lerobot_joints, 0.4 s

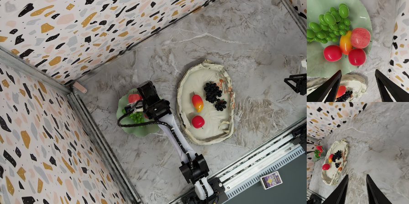R joints -4 49 38 -35 -24 20, 261 -260 172, 68 34 -64, -4 -86 -50, 38. L joints -1 125 114 -61 0 -79, 498 306 129, 33 -2 -94, 93 -18 33, 74. Camera 335 385 1430, 11 -7 -99, -50 -86 0
{"right_j1.pos": -4.4, "right_j2.pos": 48.8, "right_j3.pos": 37.9, "right_j4.pos": -34.8, "right_j5.pos": -23.6, "right_j6.pos": 20.4, "right_grip.pos": 41, "left_j1.pos": -0.8, "left_j2.pos": 124.7, "left_j3.pos": 114.2, "left_j4.pos": -61.2, "left_j5.pos": 0.4, "left_j6.pos": -79.5, "left_grip.pos": 80}

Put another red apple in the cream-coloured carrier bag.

{"right_j1.pos": -4.4, "right_j2.pos": 48.8, "right_j3.pos": 37.9, "right_j4.pos": -34.8, "right_j5.pos": -23.6, "right_j6.pos": 20.4, "right_grip.pos": 42, "left_j1.pos": -0.7, "left_j2.pos": 129.0, "left_j3.pos": 112.5, "left_j4.pos": -56.1, "left_j5.pos": -0.5, "left_j6.pos": -79.2, "left_grip.pos": 83}
